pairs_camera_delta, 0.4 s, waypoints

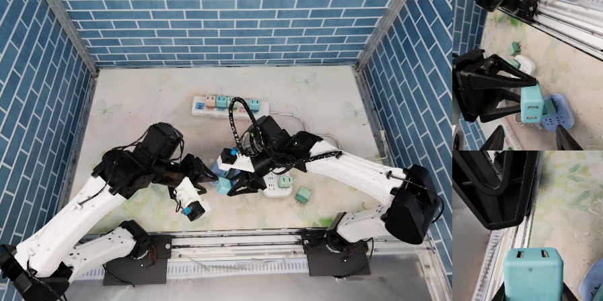R 12 99 757, -75 56 34, -21 -70 69, 40. L -47 86 703, 72 29 64, -62 68 39, 47. Camera 901, 1 -46 -89

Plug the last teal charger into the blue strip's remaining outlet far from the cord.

R: position x=-4 y=+5 z=-21 rotation rx=-0.6 ry=-5.8 rz=-0.5 grip=-40 | L: position x=-5 y=+2 z=-12 rotation rx=+1.1 ry=+2.0 rz=+0.7 grip=-1
